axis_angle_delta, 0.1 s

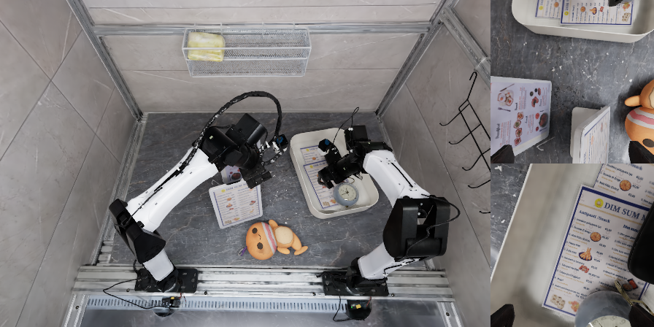R 344 -254 122, 23 22 -95, 57 -82 -6, 92. L 289 7 280, 32 -39 -86, -91 -39 -16, 91. Camera -104 28 932, 52 3 -85, 2 -100 -2

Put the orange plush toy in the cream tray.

right position: -3.5 2.7 0.8; rotation: 0.24 -0.29 0.93 10.7
left position: 0.0 0.0 0.0; rotation: -0.68 -0.73 -0.02 0.1; gripper: 9.2
